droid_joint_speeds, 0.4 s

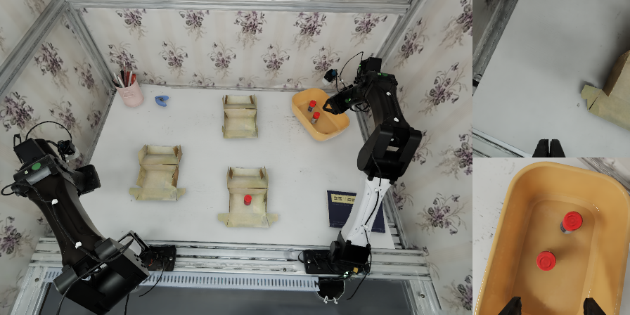R joints -11 133 124 -58 -21 -46, 540 -337 133, 45 31 -84, 63 -78 6, 45. L joints 43 61 58 -66 7 18, 175 440 177, 37 17 -92, 42 -91 0, 0. Camera -118 15 832, 51 0 -86, 2 -100 1

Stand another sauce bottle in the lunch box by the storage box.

[-0.01, 0.10, -0.03, 0.10, -0.02, 0.00, 0.48, 0.00, 0.00, 0.00, 0.00, 0.00, 0.00, 1.00]
